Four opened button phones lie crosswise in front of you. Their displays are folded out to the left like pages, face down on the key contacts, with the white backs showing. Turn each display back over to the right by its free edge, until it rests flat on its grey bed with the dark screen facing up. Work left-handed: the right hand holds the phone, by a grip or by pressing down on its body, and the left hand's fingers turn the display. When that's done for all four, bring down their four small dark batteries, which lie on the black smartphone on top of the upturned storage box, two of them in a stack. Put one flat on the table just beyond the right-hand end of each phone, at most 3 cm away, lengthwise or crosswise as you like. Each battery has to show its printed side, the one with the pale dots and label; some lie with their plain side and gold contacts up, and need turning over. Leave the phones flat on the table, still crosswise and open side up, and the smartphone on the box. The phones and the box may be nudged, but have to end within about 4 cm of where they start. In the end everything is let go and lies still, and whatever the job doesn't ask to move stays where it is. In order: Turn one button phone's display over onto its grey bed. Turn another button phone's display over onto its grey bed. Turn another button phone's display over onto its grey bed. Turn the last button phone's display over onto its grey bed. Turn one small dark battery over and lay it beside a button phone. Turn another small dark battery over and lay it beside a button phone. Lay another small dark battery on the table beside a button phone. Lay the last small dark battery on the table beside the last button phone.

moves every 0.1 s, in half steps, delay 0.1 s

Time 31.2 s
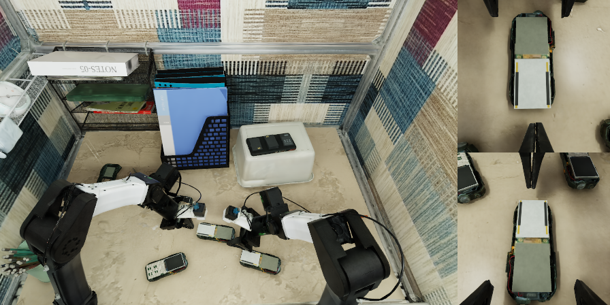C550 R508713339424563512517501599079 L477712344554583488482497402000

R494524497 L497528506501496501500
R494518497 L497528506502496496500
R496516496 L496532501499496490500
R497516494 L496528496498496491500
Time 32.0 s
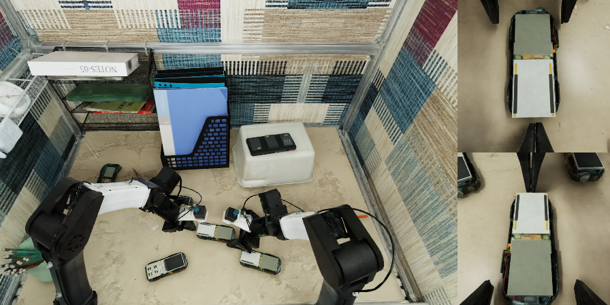C550 R508717340424564512517502598079 L479716344558581488482499402000

L492512500
L493510498
L494508500
L497504500
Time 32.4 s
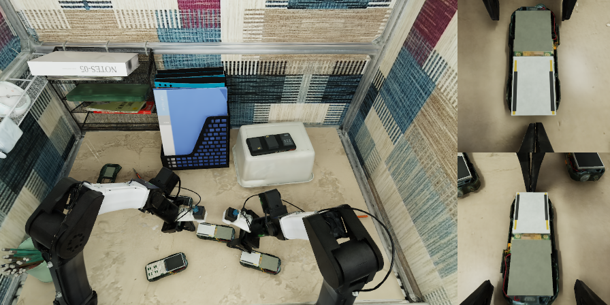C550 R508717340424564512517502598079 L478717344558580489483498401000

hold
hold
hold
hold
R500500500500500500464
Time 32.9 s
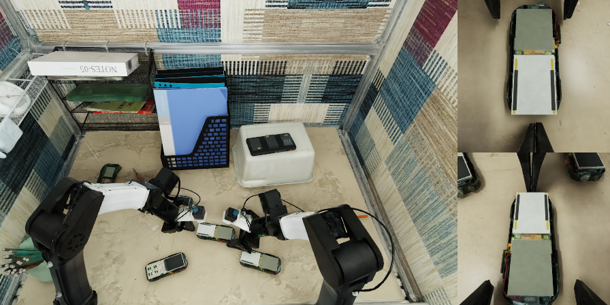C550 R508717340424564512517502598079 L478717344558580489484498401000

R500500500500502500464
R500500500500502500480
R500500500500502500492
R500500500500500500492
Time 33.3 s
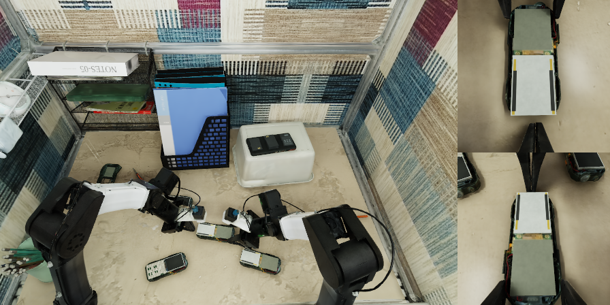C550 R508717340424564512518502598053 L478717344558580489484498401000

R500500500500500500492
L510496499499500496500
L521492500498498491500
L528494498495498477500
L531494499495500464500
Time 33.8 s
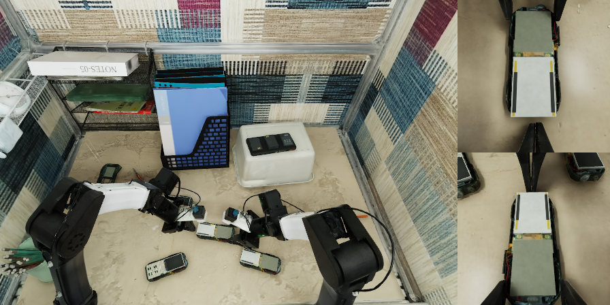C550 R508717340424564512518502598053 L479717344560579489485498401000

L530488497495500456500
L530476503495500450500
L532460503498502453500
L534450504501504456500
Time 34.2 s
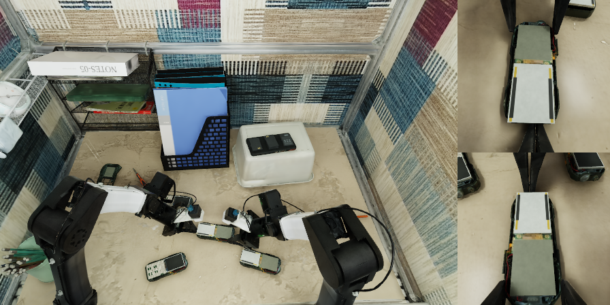C550 R508717340424564512518503598053 L480718343572568487487495401000

L537440504503506459500
L538432503503506459500
L540424502505508458500
L537422502506508456500
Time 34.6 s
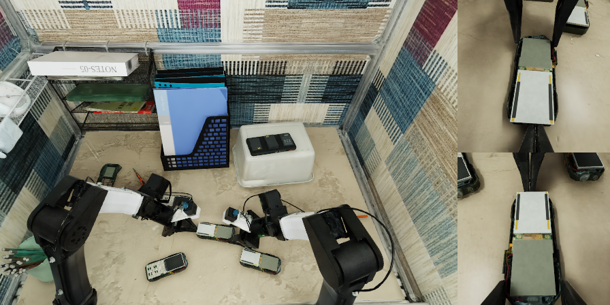C550 R508717340424564512518503598053 L480716343580558487490492401000

L538418503508510455500
L538414503509510454500
L541420500511510455500
L534438499509508462500
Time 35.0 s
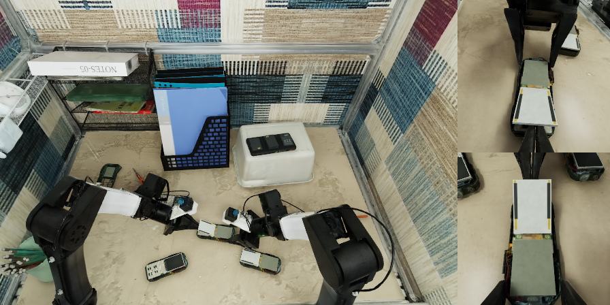C550 R508717340424564512518503598053 L483710344588545486488492401000

L538452497508506473500
L547460498509506481500
L554472497510504491500
L554484497510502499500
